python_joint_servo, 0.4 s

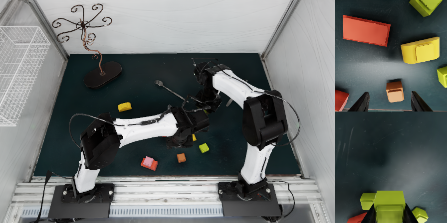R joints 21 110 85 -65 0 56, 332 -176 88, -1 0 -100, -57 -82 0, 31. L joints -65 118 93 -62 -5 -69, 183 -54 71, 10 0 -100, 6 -100 1, 57. Camera -115 -15 861, 50 1 -87, -1 -100 -1
right.servo_j([0.369, 1.925, 1.480, -1.142, 0.000, 0.980])
right.gripper.move(0.031)
left.servo_j([-1.136, 2.066, 1.620, -1.075, -0.090, -1.197])
left.gripper.move(0.057)

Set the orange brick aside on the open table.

right.gripper.move(0.000)
left.servo_j([-1.201, 2.107, 1.628, -1.094, 0.004, -1.414])
left.gripper.move(0.052)
